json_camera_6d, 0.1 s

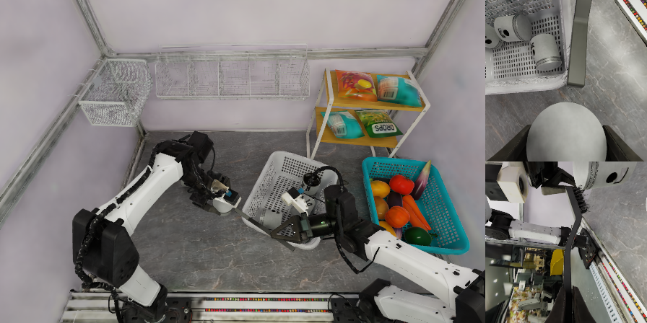R 90 196 671, -97 22 7, 16 42 90, 8. L -60 122 754, 50 59 63, -50 79 -35, 65. Camera 852, -2 -63 -78
{"right": {"position": [0.090, 0.196, 0.671], "rotation": [-0.168, -0.882, 0.440, 0.158, 0.417, 0.895], "gripper": 0.008}, "left": {"position": [-0.060, 0.122, 0.754], "rotation": [0.705, 0.143, -0.695, -0.502, 0.793, -0.346], "gripper": 0.065}}

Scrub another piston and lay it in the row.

{"right": {"position": [0.071, 0.172, 0.664], "rotation": [-0.192, -0.884, 0.426, 0.140, 0.404, 0.904], "gripper": 0.000}, "left": {"position": [-0.062, 0.117, 0.753], "rotation": [0.698, 0.151, -0.700, -0.496, 0.807, -0.320], "gripper": 0.050}}
